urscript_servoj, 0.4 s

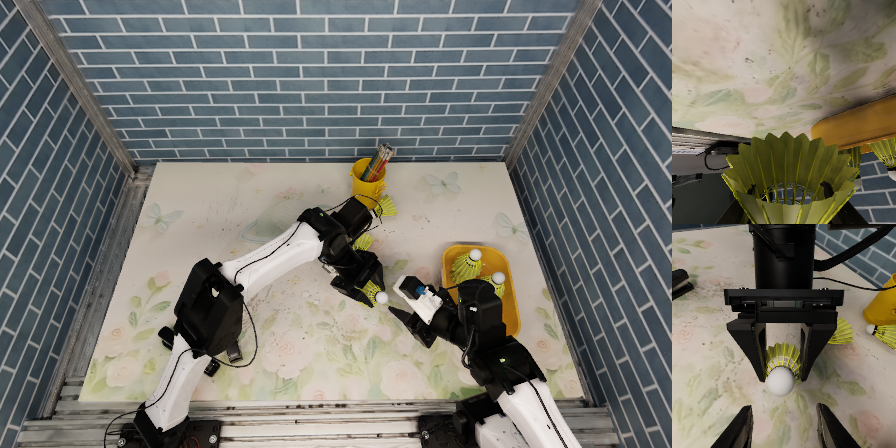R joints 16 36 29 -26 -26 -27, 216 -168 180, 61 62 -49, 77 -61 17, 42. L joints -47 130 114 -60 38 -100, 265 -122 115, -31 -57 -76, 77 -62 15, 45. Camera -107 -22 926, 57 -2 -82, -2 -100 1
servoj([0.2828, 0.6230, 0.5070, -0.4530, -0.4465, -0.4728]) # right
rq_move(137) # right
servoj([-0.8159, 2.2654, 1.9968, -1.0442, 0.6672, -1.7413]) # left
rq_move(132) # left

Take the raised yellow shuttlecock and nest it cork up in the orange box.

servoj([0.2828, 0.6264, 0.5070, -0.4477, -0.4465, -0.4728]) # right
rq_move(136) # right
servoj([-0.8214, 2.2408, 2.0018, -1.0588, 0.6922, -1.7455]) # left
rq_move(151) # left
